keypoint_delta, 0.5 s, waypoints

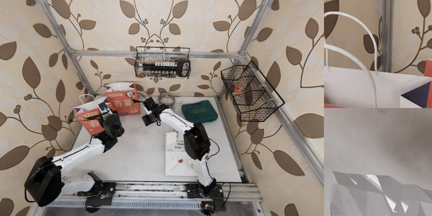R -74 761 522, -26 87 41, 85 0 53, 79. L -331 593 468, -64 1 77, 77 1 64, 24. Camera 891, 0 77 63, 100 0 0

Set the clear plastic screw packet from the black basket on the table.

R436568499501500489478498501 L500500500503500503496500497
